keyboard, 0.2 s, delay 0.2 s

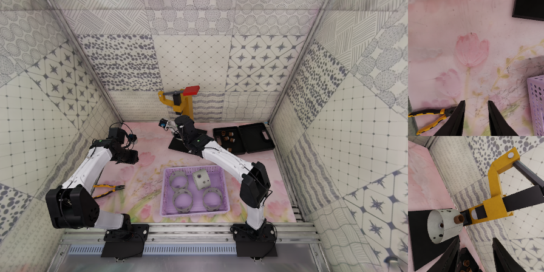R -115 571 556, -33 31 89, 40 -81 43, 46. L -376 741 436, 6 95 32, 99 -1 -14, 32. Camera 895, 0 78 63, 100 -1 0

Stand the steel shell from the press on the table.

R> a8 f18 i3 e4 l6 L> x1
